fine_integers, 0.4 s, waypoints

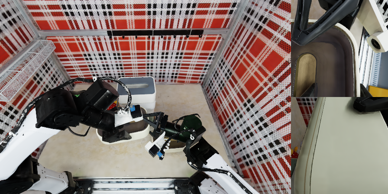R 202 -59 330, 35 94 0, -1 0 100, 71. L 153 3 355, 10 -55 -83, -99 -17 0, 49. Camera -53 -65 795, 64 0 -77, -1 -100 -1
20237,-5863,33035,3582,20224,20258,7053,15341,312,35527,20553,-17405,6293,4948

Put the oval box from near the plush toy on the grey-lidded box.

20269,-5840,33029,3586,20235,20254,6568,15356,320,35524,20582,-17376,6291,6270
